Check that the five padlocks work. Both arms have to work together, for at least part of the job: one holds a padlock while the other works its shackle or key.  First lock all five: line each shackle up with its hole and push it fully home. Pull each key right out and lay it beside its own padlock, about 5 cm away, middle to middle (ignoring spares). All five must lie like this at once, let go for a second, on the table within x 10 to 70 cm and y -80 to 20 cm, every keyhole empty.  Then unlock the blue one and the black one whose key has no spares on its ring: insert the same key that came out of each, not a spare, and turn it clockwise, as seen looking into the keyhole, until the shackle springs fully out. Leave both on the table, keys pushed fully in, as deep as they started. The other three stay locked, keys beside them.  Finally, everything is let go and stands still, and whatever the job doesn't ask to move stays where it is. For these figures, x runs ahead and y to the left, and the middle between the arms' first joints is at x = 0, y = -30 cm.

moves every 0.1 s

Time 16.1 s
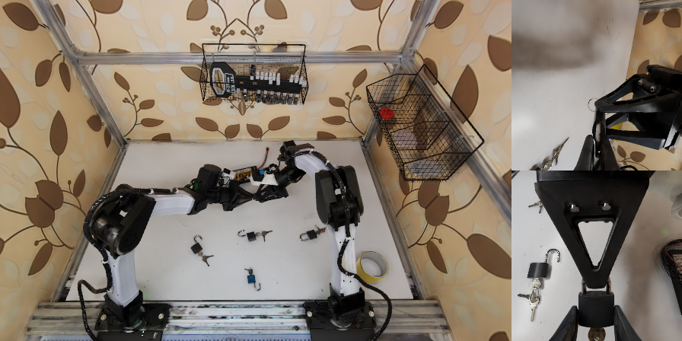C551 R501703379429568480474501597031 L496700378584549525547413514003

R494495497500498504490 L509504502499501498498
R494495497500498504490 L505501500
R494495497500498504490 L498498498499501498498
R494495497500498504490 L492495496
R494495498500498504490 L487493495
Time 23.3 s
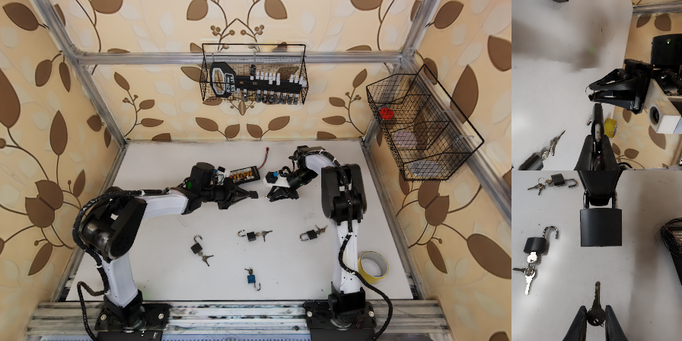C551 R511709382426565481474499596015 L492695378585546526544411515004

R519507476505499476490 L496512493497502503498
R518500476508499472490 L500520494497501504498
R517498479510500470490 L503529496496501505498
R510505484508501475490 L506538497496501507498
R503512487505502480490 L508546499496500508498
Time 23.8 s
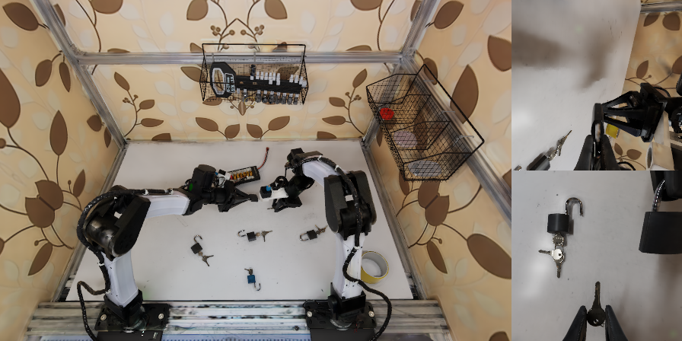C551 R515710371451586484470500596015 L492701377583550523547413518004

R494518493503502488490 L510544501497500508498
R488520496502502493490 L511537504499500506498
R487519499502502496490 L508528506501500504498
R487520501502502498490 L505523506502499503498
R488520500502502498490 L502518504502499503498
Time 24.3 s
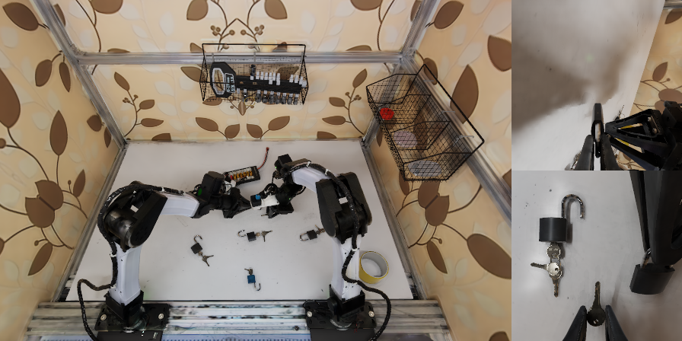C551 R510716368458590487471500596015 L495712377581555521551417521004

R489521499 L501514503502500502498
R489518498 L501512502
R489516498 L500511501
R491514498 L500511500
R494512498 L500511500
